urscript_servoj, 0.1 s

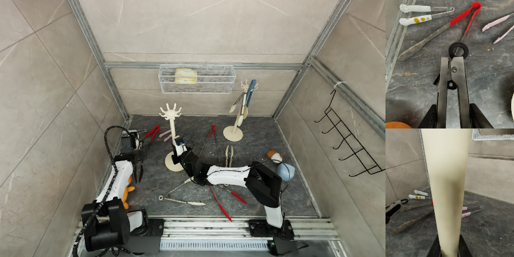R joints 63 116 74 33 31 5, 341 163 205, 85 51 -14, 52 -86 -1, 17. L joints 10 71 47 -27 0 0, 332 361 140, 62 10 -78, 17 -99 0, 37. Camera -114 72 885, 64 0 -77, 1 -100 1
servoj([1.0951, 2.0244, 1.2829, 0.5699, 0.5353, 0.0955]) # right
rq_move(208) # right
servoj([0.1695, 1.2414, 0.8121, -0.4691, -0.0036, -0.0026]) # left
rq_move(156) # left

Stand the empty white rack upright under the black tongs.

servoj([1.1000, 2.0634, 1.2442, 0.6171, 0.5597, 0.0926]) # right
rq_move(255) # right
rq_move(255) # left
